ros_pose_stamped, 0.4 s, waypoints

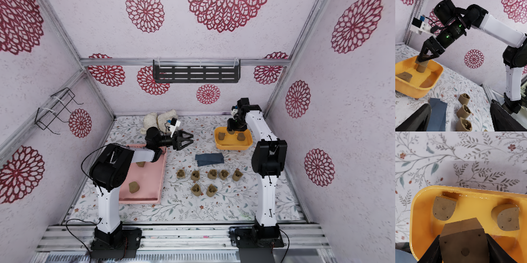R 535 -258 115, 34 17 -92, 9 -99 -15, 46. L 406 -10 192, 4 -100 6, -86 -1 52, 71. Camera -52 -41 799, 64 -1 -77, -1 -100 0
right_pose: {position: {x: 0.5349, y: -0.2580, z: 0.1154}, orientation: {x: -0.981, y: -0.029, z: -0.177, w: 0.081}}
right_gripper: {position: 0.0456}
left_pose: {position: {x: 0.4060, y: -0.0104, z: 0.1923}, orientation: {x: 0.604, y: -0.323, z: 0.372, w: 0.627}}
left_gripper: {position: 0.0714}

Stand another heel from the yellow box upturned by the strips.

right_pose: {position: {x: 0.4934, y: -0.2236, z: 0.1630}, orientation: {x: -0.958, y: 0.097, z: -0.088, w: 0.256}}
right_gripper: {position: 0.0300}
left_pose: {position: {x: 0.4058, y: -0.0105, z: 0.1922}, orientation: {x: 0.604, y: -0.322, z: 0.371, w: 0.627}}
left_gripper: {position: 0.0719}
